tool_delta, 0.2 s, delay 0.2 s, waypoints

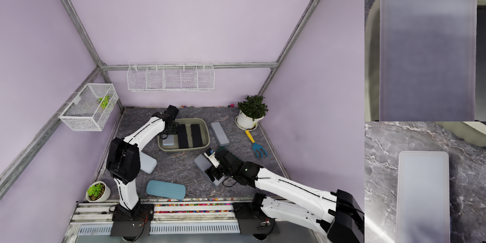R 162 707 255, -36 83 42, 76 0 65, 89. L -94 673 466, -6 92 38, 100 3 8, 68. Camera 795, 0 77 63, 100 1 0

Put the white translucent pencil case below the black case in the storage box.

R500500500499500501501 L506500500500502498459
